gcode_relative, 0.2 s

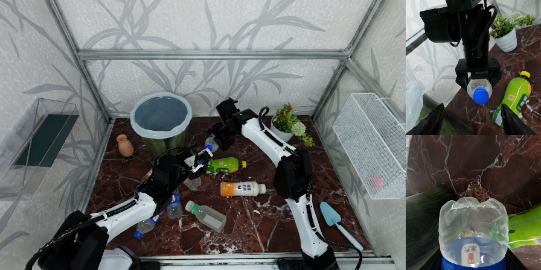R 468 10 137, 23 45 -86, -60 -63 -49, 60. L 348 61 234, 79 -59 -16, -56 -60 -57, 67. Camera -109 60 886, 64 -1 -77, -1 -100 0

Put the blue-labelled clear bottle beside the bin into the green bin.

T1 G91 G1 X-0.7 Y0.2 Z3.5 A0.4 B-0.1 C0.1 S19.0
